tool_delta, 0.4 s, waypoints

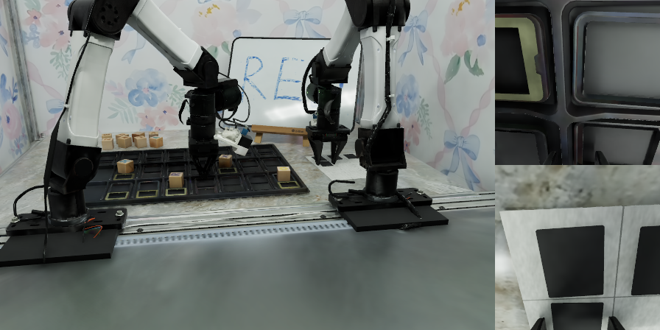R 210 358 1086, 0 100 0, 98 0 18, 42. L -107 345 963, -3 100 8, 15 8 -99, 27. Camera 373, 0 32 95, 100 0 0

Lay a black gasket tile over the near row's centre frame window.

R500500501499500500482 L500500500500500500501
